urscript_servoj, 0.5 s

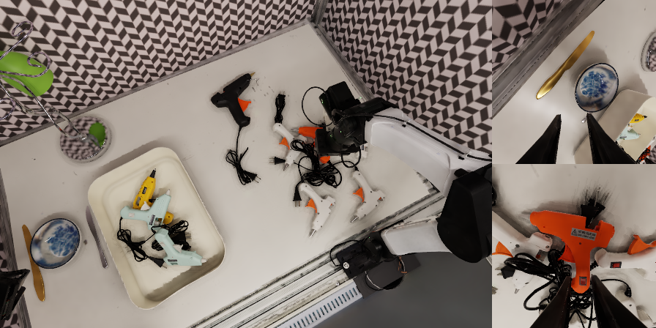R joints -3 91 57 -49 1 21, 290 -320 48, 11 -3 -99, -41 -91 -2, 29. L joints 38 97 75 -54 18 -10, 311 481 106, 35 -11 -93, 67 -67 33, 35. Camera 146 5 750, 28 -14 -95, -45 -90 0
servoj([-0.0449, 1.5886, 1.0003, -0.8610, 0.0163, 0.3710]) # right
rq_move(175) # right
servoj([0.6617, 1.7010, 1.3014, -0.9487, 0.3175, -0.1825]) # left
rq_move(159) # left

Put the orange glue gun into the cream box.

servoj([-0.0536, 1.6309, 0.9724, -0.8111, 0.0256, 0.3653]) # right
rq_move(176) # right
rq_move(158) # left
